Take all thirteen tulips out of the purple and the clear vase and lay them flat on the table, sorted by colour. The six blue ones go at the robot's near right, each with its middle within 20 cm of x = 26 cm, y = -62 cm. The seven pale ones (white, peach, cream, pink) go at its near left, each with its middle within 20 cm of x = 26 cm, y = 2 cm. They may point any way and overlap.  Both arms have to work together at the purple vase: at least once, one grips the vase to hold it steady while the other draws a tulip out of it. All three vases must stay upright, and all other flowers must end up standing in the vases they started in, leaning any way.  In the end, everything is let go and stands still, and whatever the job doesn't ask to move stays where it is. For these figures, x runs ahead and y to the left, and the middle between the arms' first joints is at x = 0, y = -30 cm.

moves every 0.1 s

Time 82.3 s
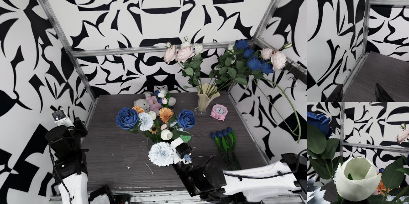C548 R503612313449474582586491550004 L403628337456521587589499545041

hold
R507498501499498504500
R514496503499496506500
R518488500499493506500
R516485496500491504500
R510478493502488499500
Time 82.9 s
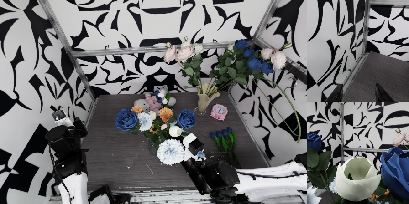C548 R510604312448470580584497554004 L403628337456521587589499545041

R504475490503485495500
R501467487503483493500
R500460484504481492500
R498461478500479488500
R496468474497479483500
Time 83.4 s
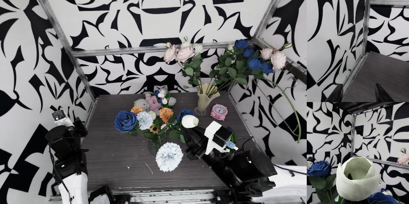C548 R517583308434467568574491567004 L403628337456521587589499545041

R490484476493479478500
R485502478490480474500
R477519481487480471500
R474527482486480471500
R476530487488485478500
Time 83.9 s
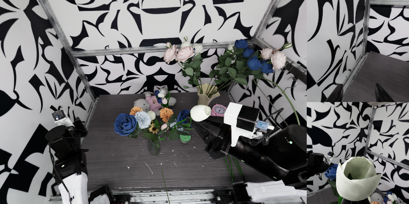C548 R517571301417487554556482581004 L403628337456521587589499545041

R480534491490490484500
R484531495492494489500
R490519498494496495500
R492509499495498500500
R493504500495498502500
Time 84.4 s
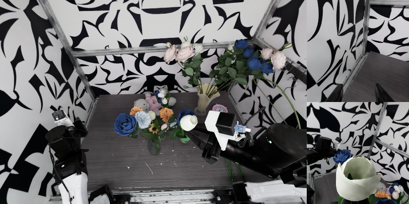C548 R514579299413501549548478585004 L403628337456521587589499545041

R493503500496499502500
R494502500
R497501500
hold
hold
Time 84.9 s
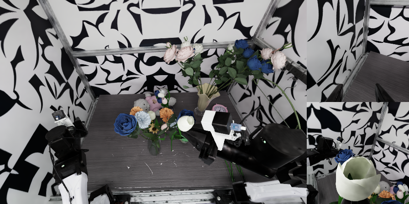C548 R512580299413502548547482586004 L403628337456521587589499545041

hold
hold
hold
hold
hold
